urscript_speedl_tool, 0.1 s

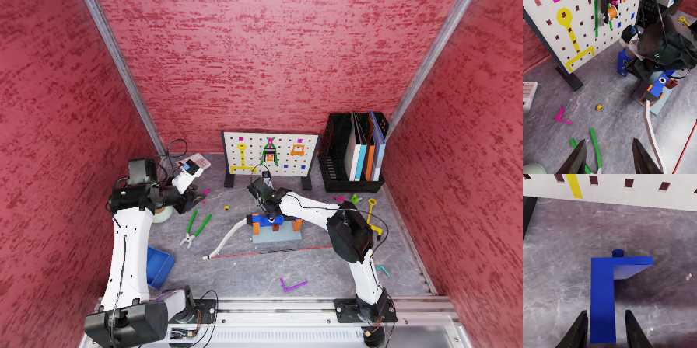R 34 801 525, -4 77 64, 100 -2 8, 34. L -194 584 399, 54 64 55, 71 1 -71, 44. Camera 879, 1 77 63, 100 -2 0

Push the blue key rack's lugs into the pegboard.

speedl(in_tool([-0.005, 0.003, 0.009, 0.00, 0.00, 0.00]), a=5) # right
rq_move(164) # right
speedl(in_tool([0.000, 0.000, 0.000, 0.00, 0.00, 0.00]), a=5) # left
rq_move(140) # left
